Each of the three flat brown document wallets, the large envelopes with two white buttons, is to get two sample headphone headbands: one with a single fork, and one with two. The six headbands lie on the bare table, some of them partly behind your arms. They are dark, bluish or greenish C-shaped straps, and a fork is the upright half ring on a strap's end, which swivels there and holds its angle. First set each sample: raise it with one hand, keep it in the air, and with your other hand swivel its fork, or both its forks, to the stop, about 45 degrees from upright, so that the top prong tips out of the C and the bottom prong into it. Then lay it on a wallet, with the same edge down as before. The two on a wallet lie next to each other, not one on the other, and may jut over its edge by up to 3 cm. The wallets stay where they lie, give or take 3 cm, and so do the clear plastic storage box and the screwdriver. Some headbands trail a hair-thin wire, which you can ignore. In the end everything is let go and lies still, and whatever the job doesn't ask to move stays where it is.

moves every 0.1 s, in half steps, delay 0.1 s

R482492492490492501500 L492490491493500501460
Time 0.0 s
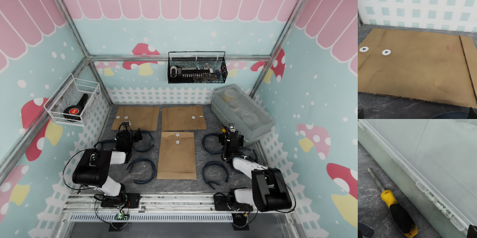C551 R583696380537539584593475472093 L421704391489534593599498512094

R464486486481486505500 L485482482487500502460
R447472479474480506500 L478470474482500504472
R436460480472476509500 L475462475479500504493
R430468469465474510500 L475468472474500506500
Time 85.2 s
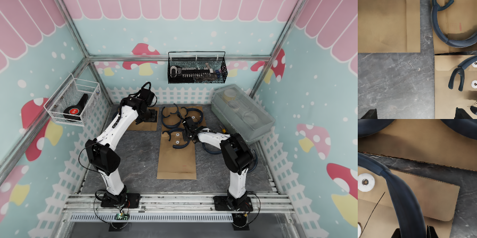C551 R515716389488585551597499524020 L454672388501591541600499499070

R502536488496494500490
R503540486495494497490
R503542486495494497490
R503538486495494497490
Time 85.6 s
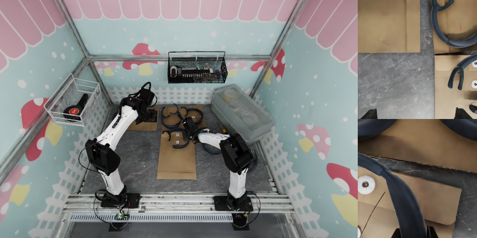C551 R515717389487584552597500524020 L454672388501591541600499499070

R503534486495494497490
R502528488495494497490
R504526489495494497490
R505528487493494496490
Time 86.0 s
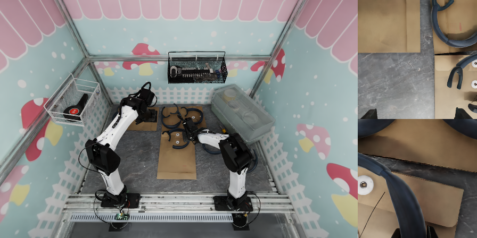C551 R515718389487584553597500524020 L454672388501591541600499499070

R504528484493494496490
R505526487492496498490
R503518490494498499490
R502506497
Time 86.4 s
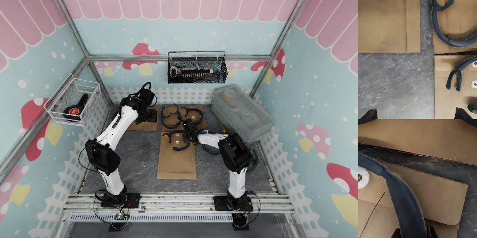C551 R515721388487585550597499526020 L454672388501591541600499499070

hold
hold
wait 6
R501502498500500500522
R501502498500500500522
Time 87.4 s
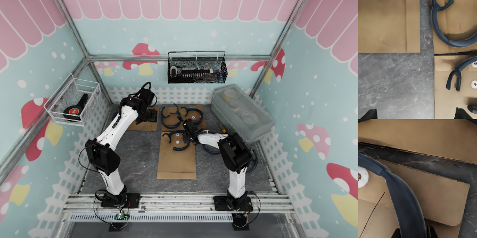C551 R515722388487586550597500526021 L454672388501591541600499499070

R501500498500500500519
hold
hold
hold
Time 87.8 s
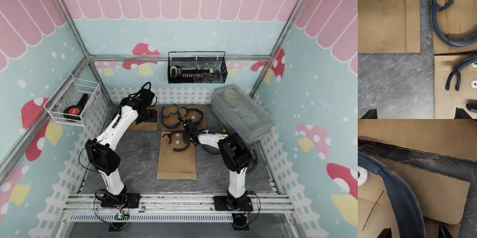C551 R516722388487586549597500526041 L454672388501591541600499498070

R498470499503500502500 L525506496501504498477
R498442496507500504500 L552512493502506497477
R508416486509502505500 L578518489503508495487
R515392481510504506500 L589526486503508495500
